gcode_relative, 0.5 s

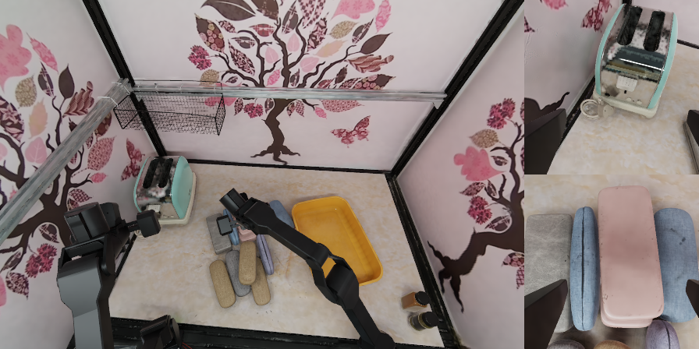R 373 117 132, 49 22 -84, 40 -91 -1, 86. L 242 411 316, 73 31 -61, 39 -92 0, 86. Camera -43 18 885, 64 4 -77, 6 -100 0

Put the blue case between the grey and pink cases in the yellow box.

T1 G91 G1 X-24.2 Y28.6 Z-22.0 A-0.8 B0.3 C1.6 S85.7
T2 G91 G1 X0.0 Y0.0 Z0.0 A0.0 B0.0 C0.0 S86.0
